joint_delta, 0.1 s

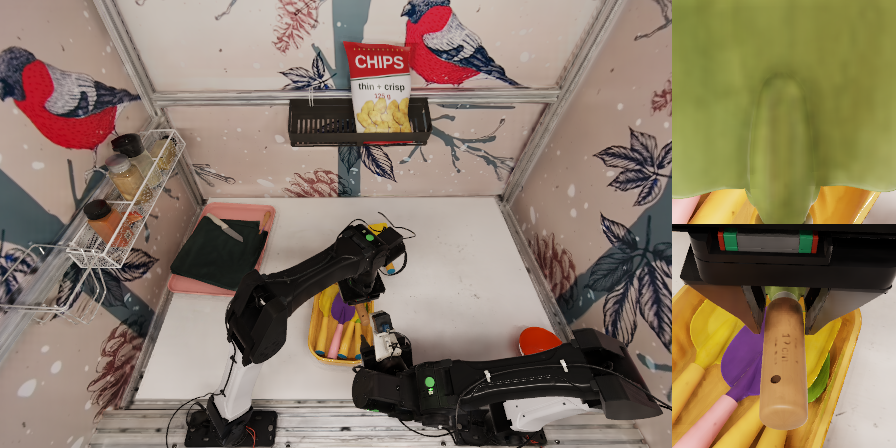R joints 89 78 46 -28 57 54, 154 -21 156, 85 23 -48, 27 -96 1, 45. L joints -50 116 107 -79 -3 -66, 259 9 129, 5 3 -100, 28 -96 -1, 23. Camera -130 61 874, 65 0 -76, 0 -100 -1

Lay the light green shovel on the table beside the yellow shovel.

R484505492534489475501 L500500500500500500477
